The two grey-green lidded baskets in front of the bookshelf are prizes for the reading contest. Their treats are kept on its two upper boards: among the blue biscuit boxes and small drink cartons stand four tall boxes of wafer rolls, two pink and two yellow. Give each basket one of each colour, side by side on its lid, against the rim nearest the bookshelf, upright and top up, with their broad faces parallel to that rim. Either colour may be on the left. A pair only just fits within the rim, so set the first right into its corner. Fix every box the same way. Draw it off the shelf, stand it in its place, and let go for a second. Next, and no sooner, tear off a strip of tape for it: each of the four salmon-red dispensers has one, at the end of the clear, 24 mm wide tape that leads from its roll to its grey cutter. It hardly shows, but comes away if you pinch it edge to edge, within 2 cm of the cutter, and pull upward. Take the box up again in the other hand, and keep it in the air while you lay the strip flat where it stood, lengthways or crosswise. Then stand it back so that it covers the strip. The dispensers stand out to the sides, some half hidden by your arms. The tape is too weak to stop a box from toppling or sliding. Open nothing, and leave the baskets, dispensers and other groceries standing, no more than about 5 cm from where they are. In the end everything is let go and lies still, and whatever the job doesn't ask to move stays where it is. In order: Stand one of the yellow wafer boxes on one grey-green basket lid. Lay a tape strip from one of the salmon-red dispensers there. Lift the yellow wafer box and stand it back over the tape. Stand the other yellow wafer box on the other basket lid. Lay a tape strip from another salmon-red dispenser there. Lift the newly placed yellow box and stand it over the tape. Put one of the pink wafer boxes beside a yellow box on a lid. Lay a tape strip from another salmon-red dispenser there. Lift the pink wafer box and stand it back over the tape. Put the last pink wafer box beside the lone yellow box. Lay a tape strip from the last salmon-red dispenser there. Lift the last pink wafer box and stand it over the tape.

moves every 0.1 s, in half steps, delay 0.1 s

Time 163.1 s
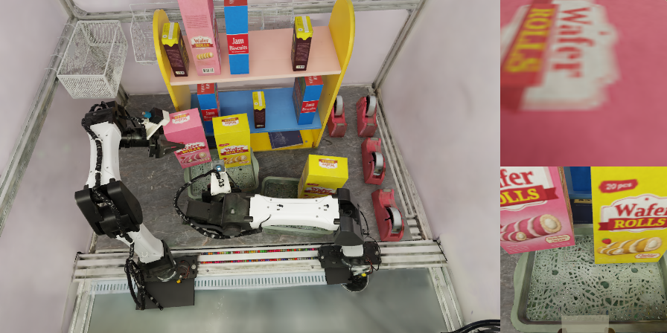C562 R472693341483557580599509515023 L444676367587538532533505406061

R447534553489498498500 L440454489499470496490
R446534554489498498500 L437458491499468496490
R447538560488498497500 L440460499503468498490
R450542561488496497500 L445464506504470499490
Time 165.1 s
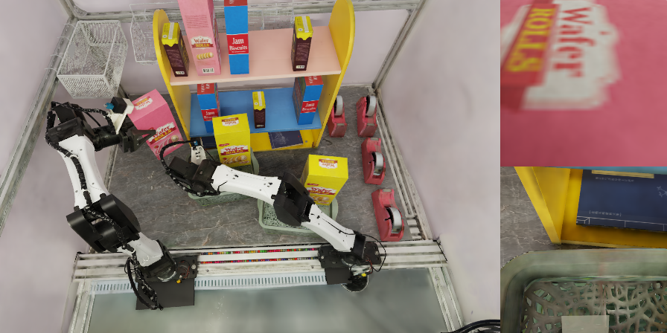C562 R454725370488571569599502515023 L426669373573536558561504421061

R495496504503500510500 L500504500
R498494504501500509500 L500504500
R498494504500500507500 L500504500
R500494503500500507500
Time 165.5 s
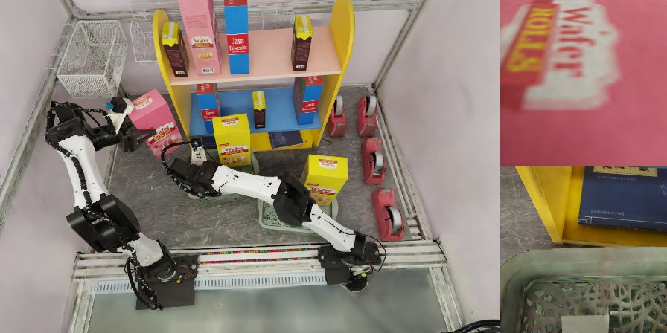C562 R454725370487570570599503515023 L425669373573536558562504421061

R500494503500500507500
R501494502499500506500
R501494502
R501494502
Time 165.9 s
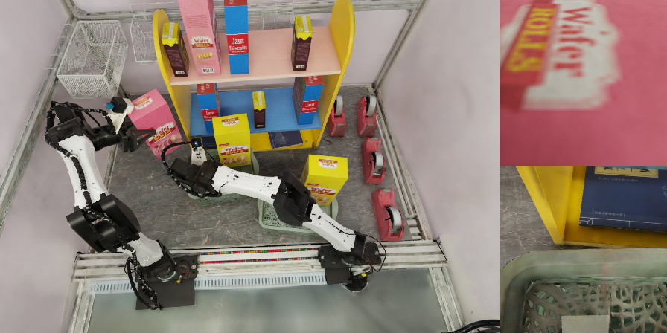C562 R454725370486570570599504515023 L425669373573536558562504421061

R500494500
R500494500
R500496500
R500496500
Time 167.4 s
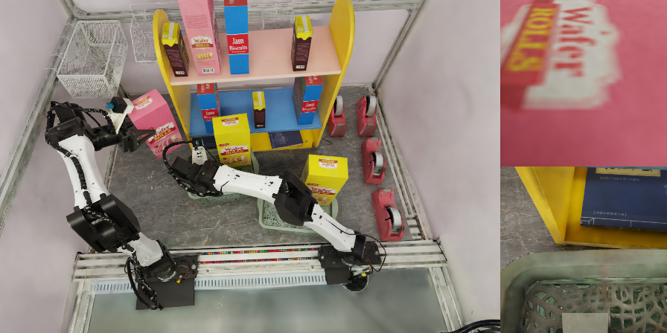C562 R454726371485571569599506515033 L425669373573536558562504421061

R498494501
R497494500
R497494500
R497494500
R497496500
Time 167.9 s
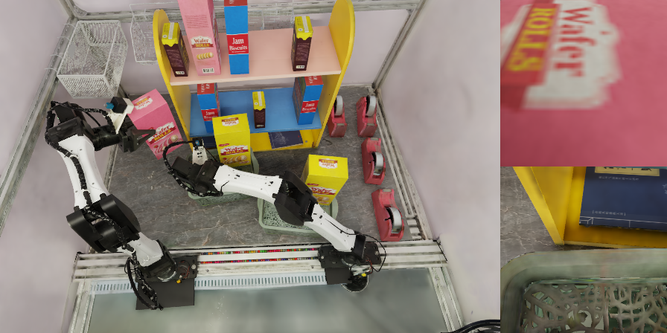C562 R454725371485571569599506515032 L425669373573536558562504421061

R497496500
hold
hold
hold
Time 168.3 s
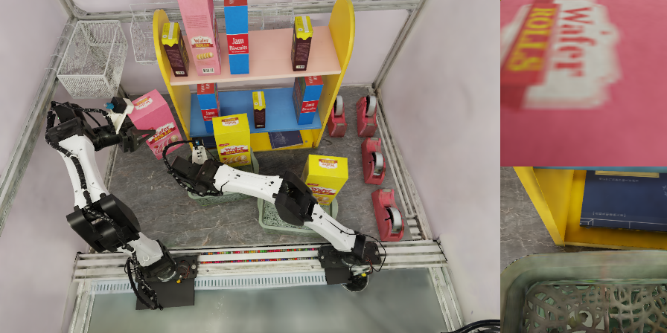C562 R454725371485571569599506515032 L425669373573536558562503421061

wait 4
R500488500
R500474500
R499452488
R499442478
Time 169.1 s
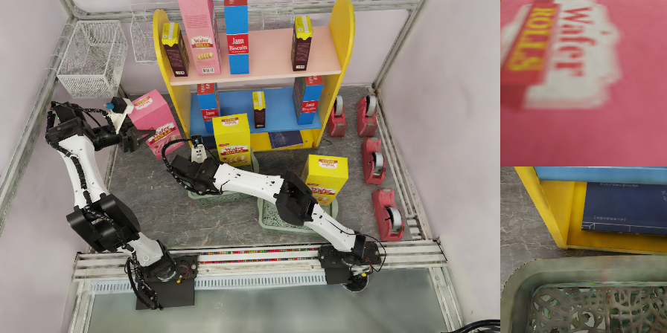C562 R453718371483570570598508515032 L425669373573536558562503421061

R511444460500502497500 L503504490500502500490
R522452445502502496500 L507506483500506500490
R528470443504502492500 L508506480501506502490
R538462440506502495500 L520506473503512500490
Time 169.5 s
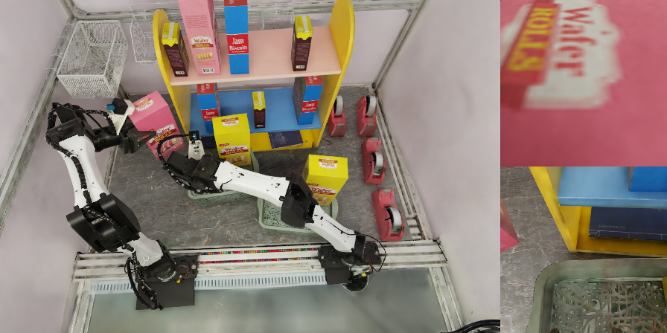C562 R454710363482570569598509517032 L426671372574537556560503420061

R544452445510506497500 L530508470503516500490
R546454452512506499500 L535506470503518500490
R547454449514506502500 L549506472503522500490
R552460445514506502500 L562508473503526498490
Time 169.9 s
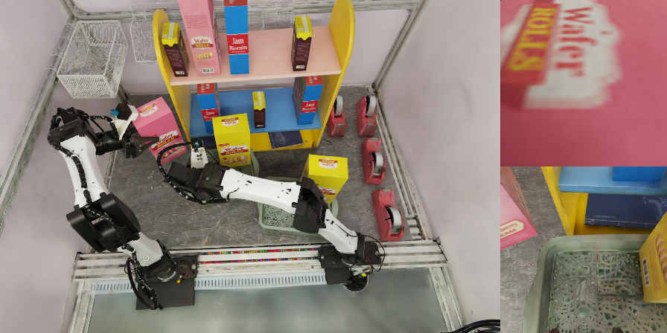C562 R459703355481568571598509517032 L429673369577538552555504416061

R548466450514506502500 L564508476503526498490
R545462450516506505500 L564508479503526498490
R550462449516506505500 L564506483503526498490
R550468454516506505500 L561506485502526496490
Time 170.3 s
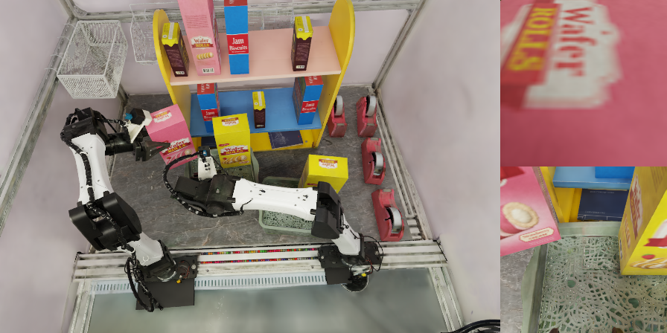C562 R467696344480564574598510518032 L441676366584538539541504409061

R549468455516506505500 L555508490502524496490
R546472462516506505500 L542510494501520494490
R543478467515506504500 L536508496501518494490
R540484473513506501500 L533504494501516494490
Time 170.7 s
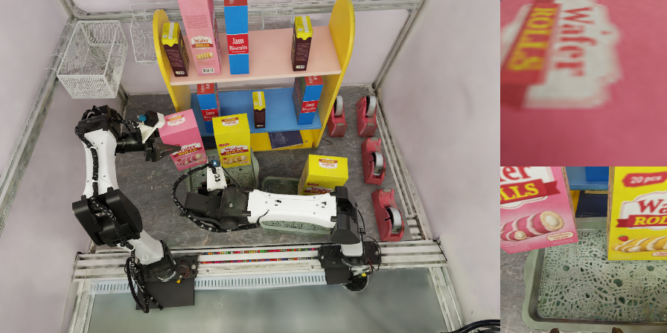C562 R472691337477560577597513519032 L446678365587538531532504405061

R531490485512506499500 L525500494501512494490
R529496489510506497500 L521496495501510494490
R529500489510504497500 L519496496501510494490
R528500487509504496500 L518496497501510494490
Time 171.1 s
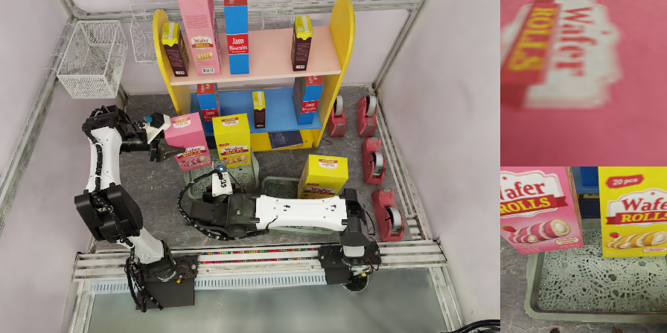C562 R475689334476557578597515519032 L449681365589538526527504404061

R526496488510504497500 L518494497501510494490
R523494491509504499500 L516490498502510496490
R524498492509504496500 L516488498502508496490
R524498492509502496500 L516488498502508496490
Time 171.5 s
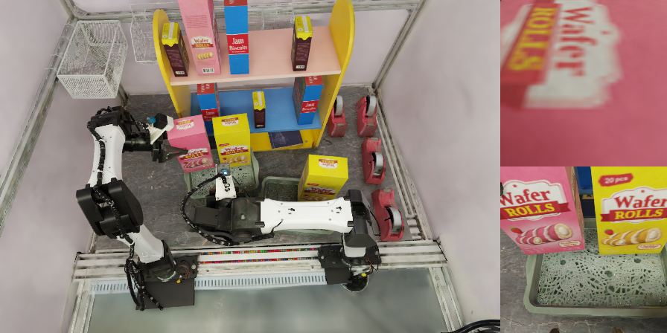C562 R477687332475556579597516519032 L451683365590538522522503403061

R521502495509502496500 L513486498502506496490
R519504499508504494500 L510486497502504496490
R513504501508504497500 L508484497
R511506502506504495500 L508482497
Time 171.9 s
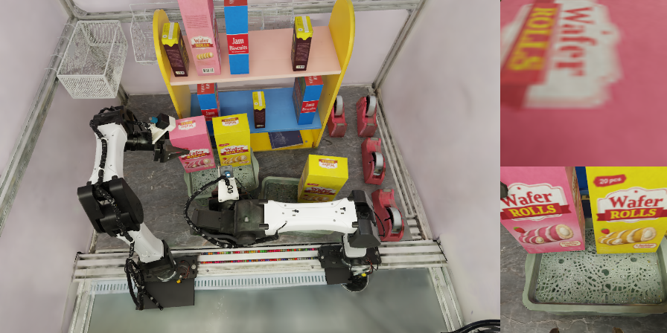C562 R478687331475555580597516519032 L452683365590538520521503402061

R510506503506502495500 L508482497
R510506503506502495500 L508482497
R508506501506502495500 L506484498
R506500501 L503486498
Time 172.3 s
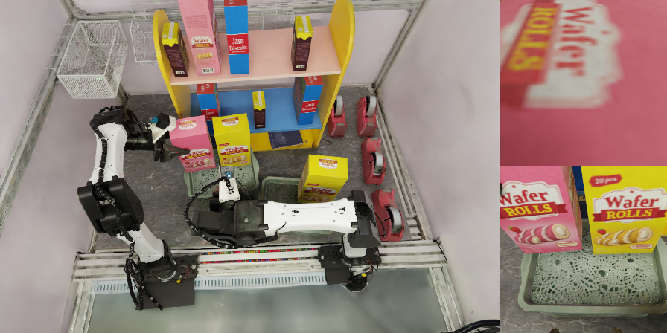C562 R479687331477554581597513519032 L452682365590538520520504402061

L502490499
L502494499
hold
hold
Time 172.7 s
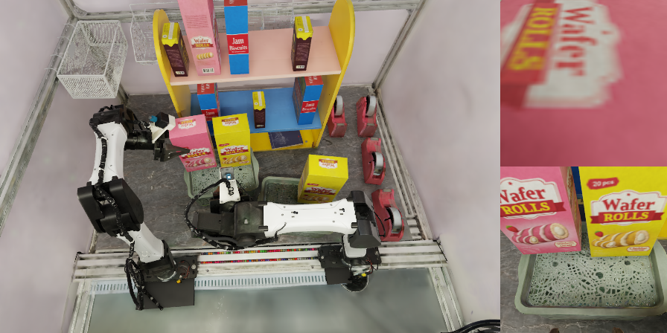C562 R479687331477553582597513519032 L452681365591536520520503402061

hold
hold
L506506501500504497490
L514510502498508494490
L514514502500508493490
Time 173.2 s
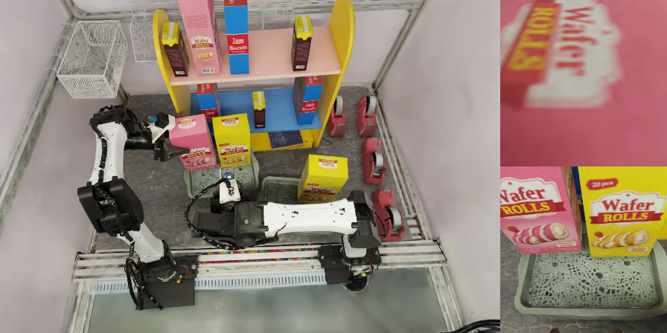C562 R480687331477553582597513519032 L453681365592535519519504402061

L514518502500506493490
L507514500499504496490
L507516500
L504524499
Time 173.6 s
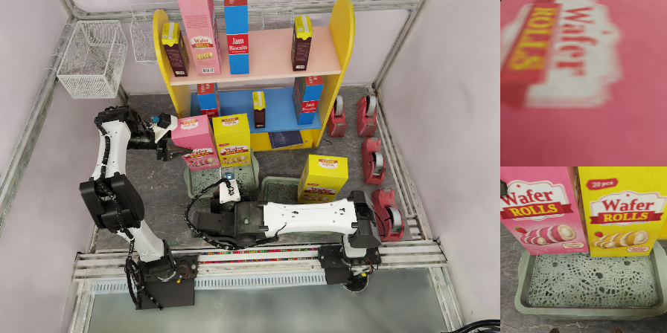C562 R480687331477553582597513519032 L455682365593533516516504401060

L503530500
L503534500
L504534502
L504536502498500501490
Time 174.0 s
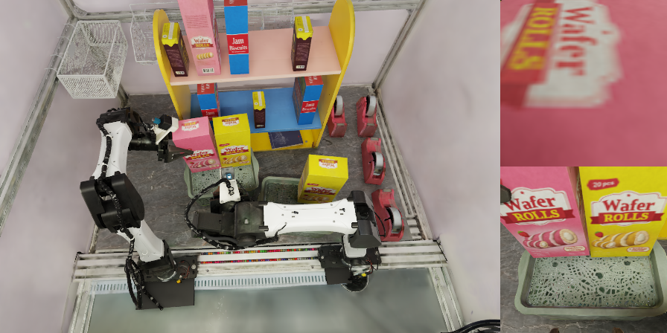C562 R480687331477553582597513519032 L455685365593533516516503401060

L504536502
L507532503498500504490
L507528503497500507490
L507522503497500507490
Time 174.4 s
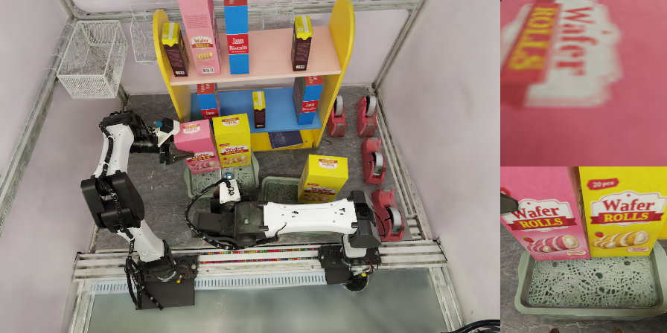C562 R480687331477553582597513519032 L455688366593533516516503401060

L506518501499500506490
L503516498
L503516498
L504514495
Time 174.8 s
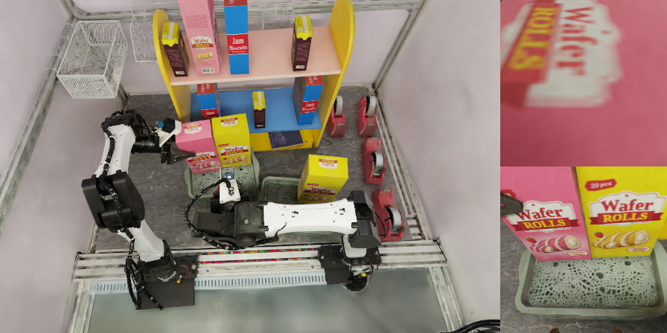C562 R480687331477553582597513519032 L455689366593534516516503401061

L502512496
L502506499
L501502504496502505490
L500502510496502505490
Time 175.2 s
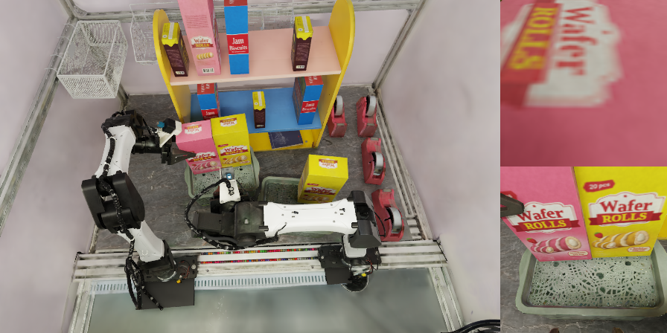C562 R480687331477553582597513519032 L456689366593534516516504401061

L499502516496502505490
L498504514
L495506511
L496504505
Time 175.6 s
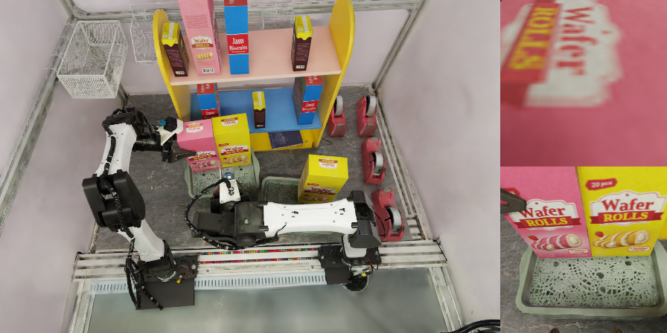C562 R480687331477553582597513519032 L456689367592535516515504401061

L496504505
L496504505
L496504505
L496504505
L497504502
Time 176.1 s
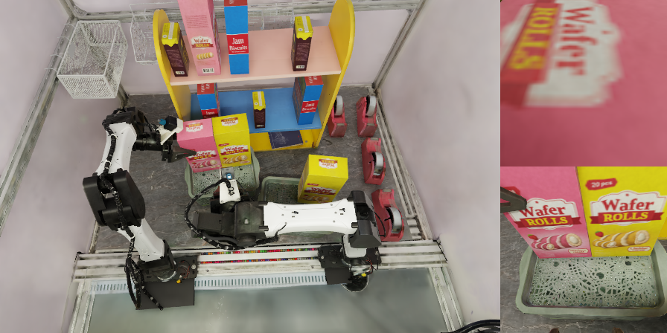C562 R480687331477553582597513519032 L456689368592535515515502401061

L498504501
hold
hold
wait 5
L497502500501500502533
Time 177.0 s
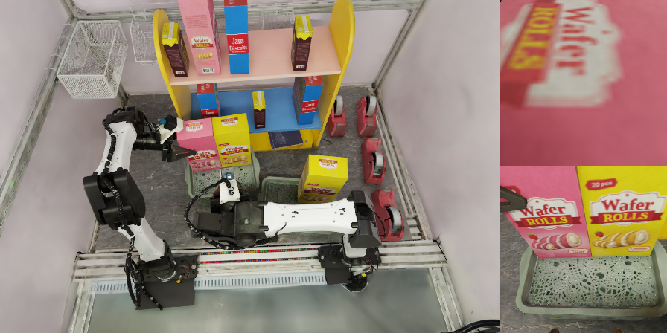C562 R480687331477553582597513519032 L456689368592536515515502401066

L497502500501500502533
L497502500501500502520
L500500500
hold
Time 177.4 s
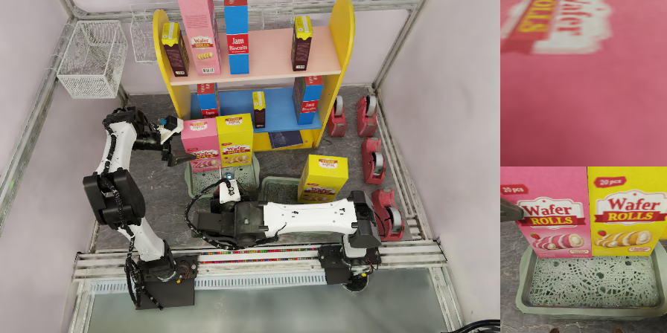C562 R480687331477553582597513519032 L456690368592537515515502401092

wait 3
L483496500501492502500
L468496501501486504500
L453492497499480506500
L441484491501476509500
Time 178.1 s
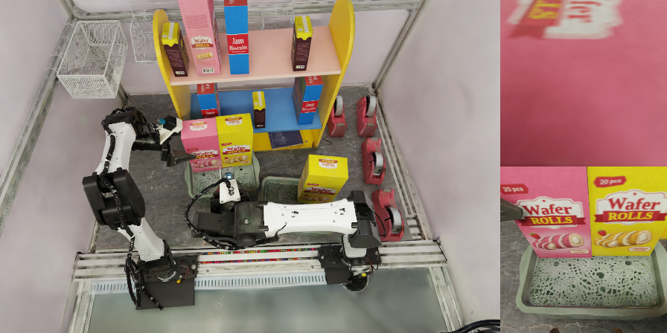C562 R480687331477553582597513519032 L451690369590538520521501402092

L432476485503472510500
L427474481501470512500
L437450474498468511500
L449430468495466511500
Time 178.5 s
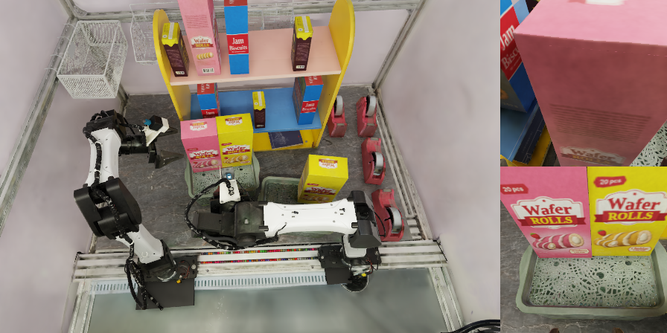C562 R480687331477553582597513519032 L441686368585542533535503406092

L475398462494464509500
L489370461494460509500
L507360473495458506500
L517366483492456503500
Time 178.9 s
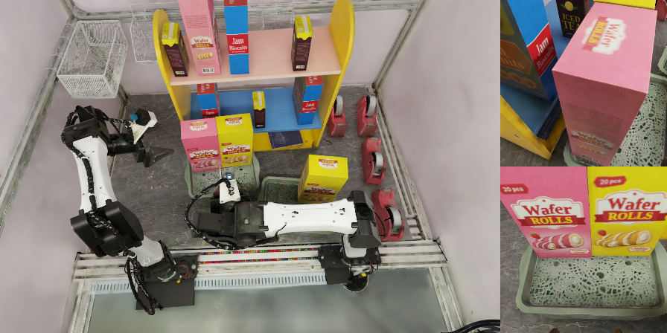C562 R480687331477553582597513519032 L439668363575546548551507414092

L526382498492452499500
L531392512493450497500
L532398521498446494500
L530396528505440494500
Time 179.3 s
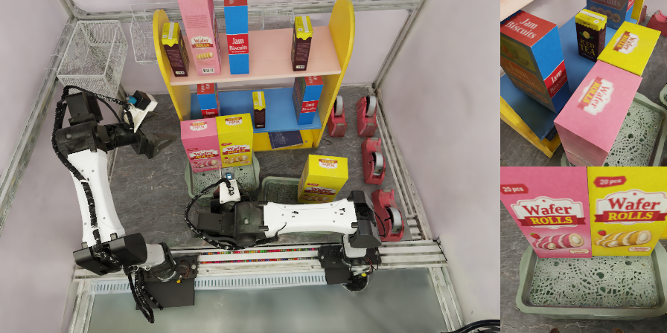C562 R480687331477553582597513519032 L446652362564549559566503425092

L530400530511436492500
L526400533519434491500
L521404536523432491500
L515406538528430487500
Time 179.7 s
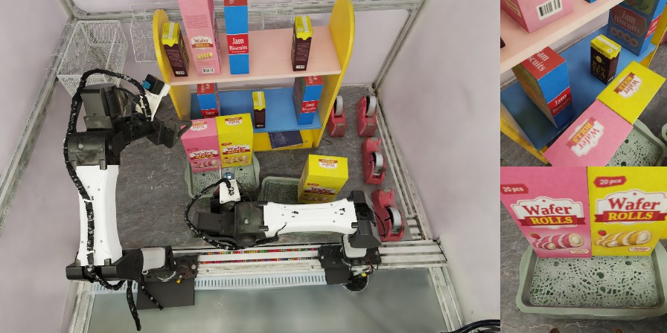C562 R480687331477553582597513519032 L458641364549548573582503443092

L513408538532428486500
L507406534534426485500
L505402531537426483500
L502400530540426481500
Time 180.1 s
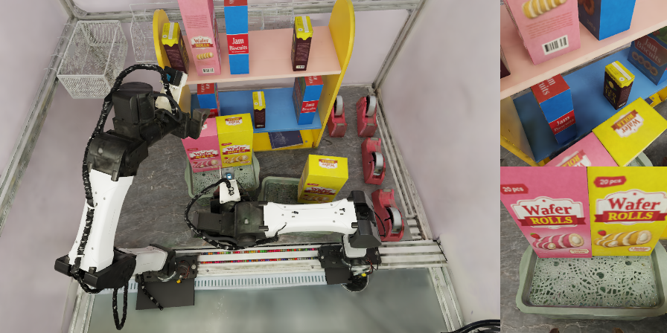C562 R480687331477553582597513519032 L467633366531539587593505464092

L502414533539426479500
L504422532536428479500
L496426525535434480500
L491426519534440478500
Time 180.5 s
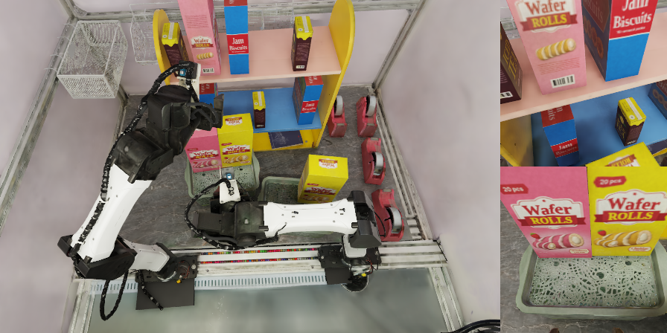C562 R480687331477553582597513519032 L474628370510529595599505488092

L475436510529454482500
L469446505523466484500
L470454502518478487500
L478460501515484487500
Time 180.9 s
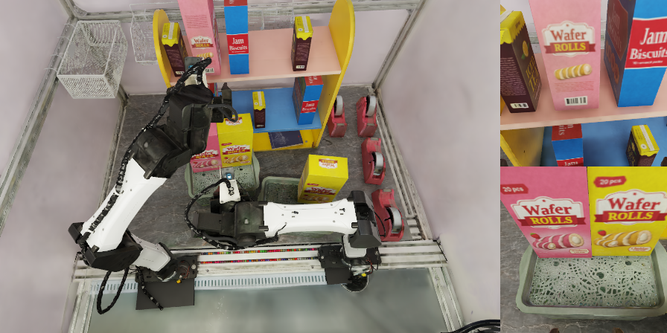C562 R480687331477553582597513519032 L473625371498523597600503502092

L484464499513490488500
L487466499512492489500
L492472499511494492500
L494478499508496494500
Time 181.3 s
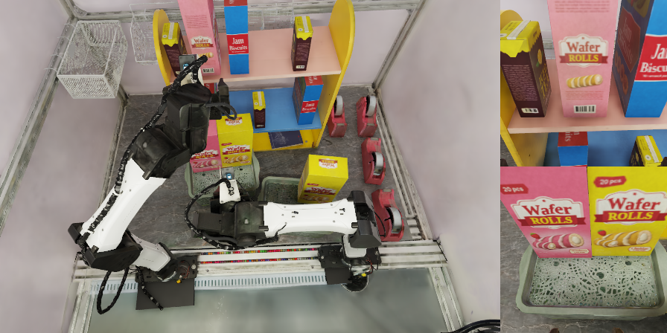C562 R480687331477553582597513519032 L471621371495518598600499506092

L497490500
hold
hold
hold
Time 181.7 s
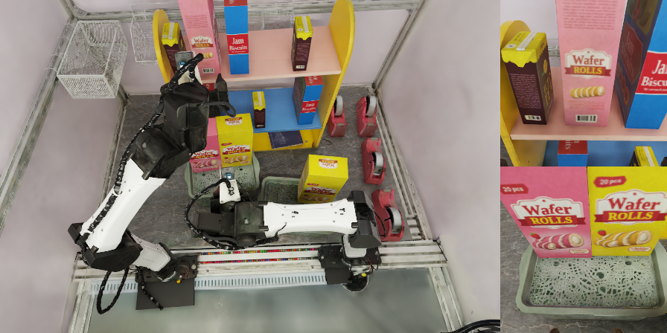C562 R480687331477553582597513519032 L471620371494517598600497507092

hold
L498502514504500502490
L496500532508500504490
L496500560515500504495
L497498581521500505500
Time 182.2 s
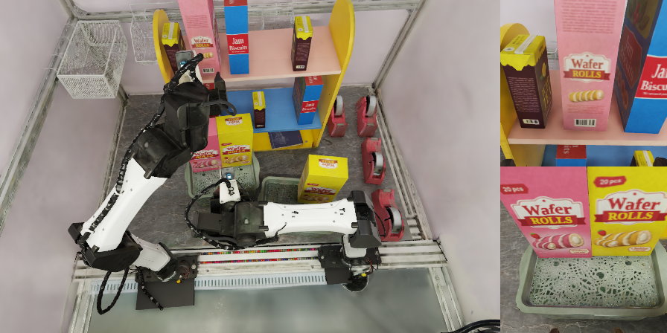C562 R480687331477553582597513519032 L470620374493514599600497508083

L505496571520504503500
L514492577520506503500
L518494586518508504500
L515502578514506505500
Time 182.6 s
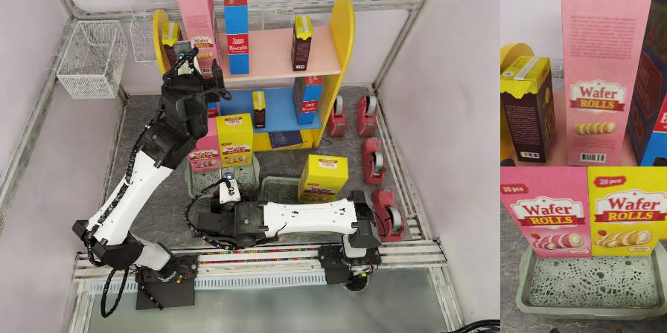C562 R480687331477553582597513519032 L468618387490503600599496510083

L515510571507506507500
L513506559505508506500
L508502556504506505500
L507498554502506503500
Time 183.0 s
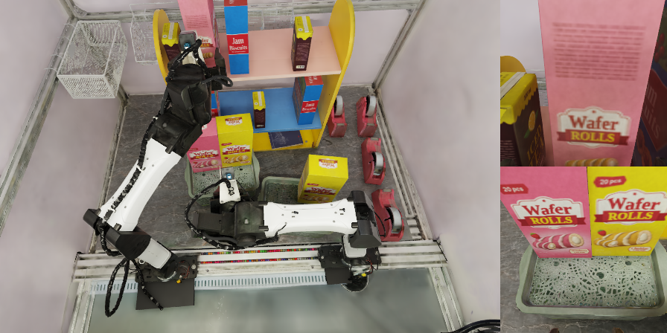C562 R480687331477553582597513519032 L469620395491501600600497509083

L506498552502506503500
L505500551501506502500
L503504542
L505506538
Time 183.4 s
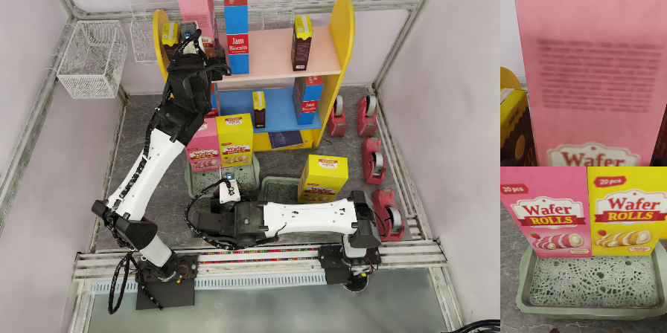C562 R480687331477553582597513519032 L469619401492499600600497508083

L505506534498504504500
L504506532
L504510532498504504500
L504516532496504505500
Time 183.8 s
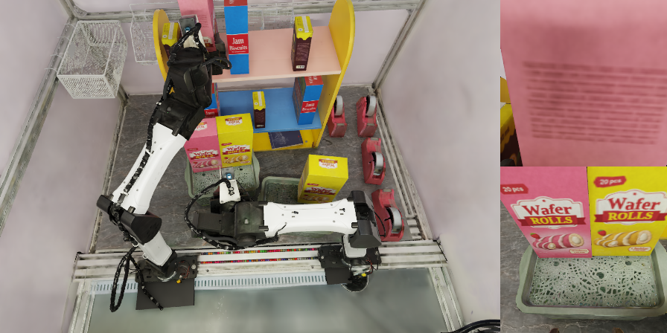C562 R480687331477553582597513519032 L469618404492498600600496508083

L502516533496504505500
L504514532496504505500
L503514525496504505500
L504514519496502505500
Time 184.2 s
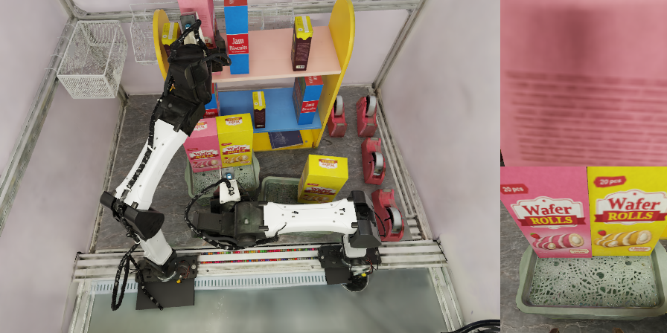C562 R480687331477553582597513519032 L469618407492498600600496508083

L502514516495502506500
L502514516495502506500
L502516516495502506500
L502520516495502506500
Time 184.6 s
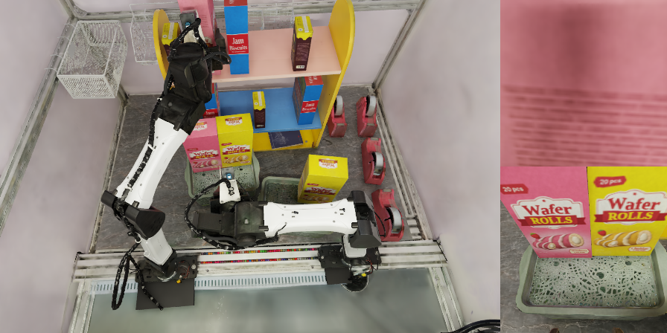C562 R480687331477553582597513519032 L469617407492498600600496507083

L502522513494502505500
L504516509495502504500
L502510503
hold
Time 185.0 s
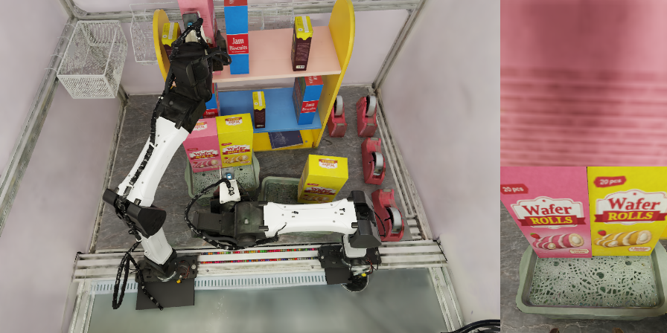C562 R480687331477553582597513519032 L470620409493500600600498507083

hold
hold
hold
L499498498500500500467
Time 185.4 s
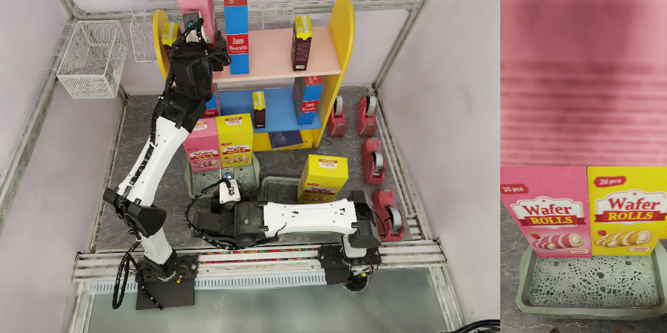C562 R480687331477553582597513519032 L470620409494500600600498506083

L499498498500500500467
L499498498500500500483
L499498498500500500489
L499498498500500500490
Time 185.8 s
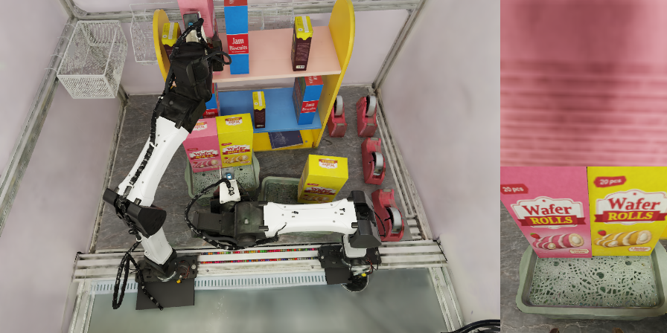C562 R480687331477553582597513519032 L470620409494500600600498506061

L499498498500500500490
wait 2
L501482494
L501466492
L503468493
L504478495
L504496499
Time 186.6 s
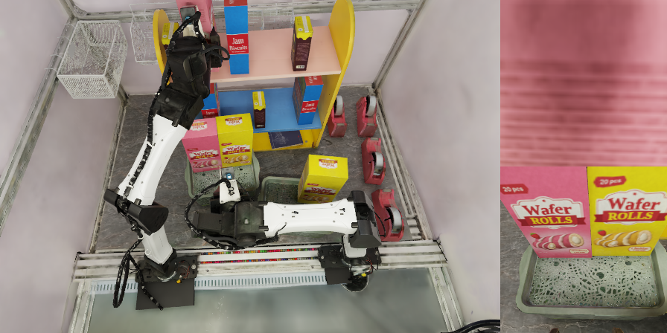C562 R480687331477553582597513519032 L469616408494500600600499506061

L507500503
L507494503
L507492500
L503490500
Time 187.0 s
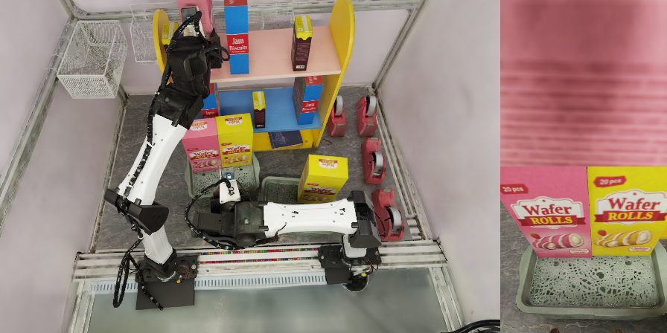C562 R480687331477553582597513519032 L469617408494502600600500506061

L500488500505500496490
L502488499505500496490
L502488499
L502490499
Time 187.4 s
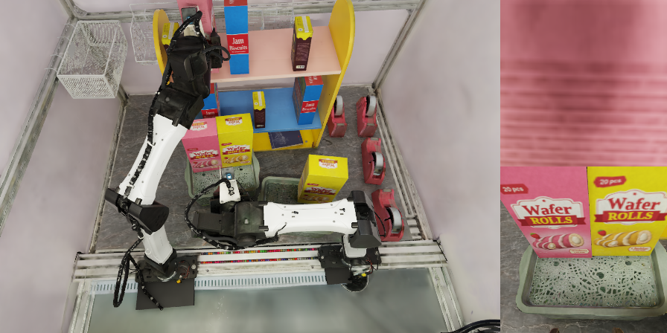C562 R480687331477553582597513519032 L469616408494501600600499507061

L502494499
L502496499
hold
hold
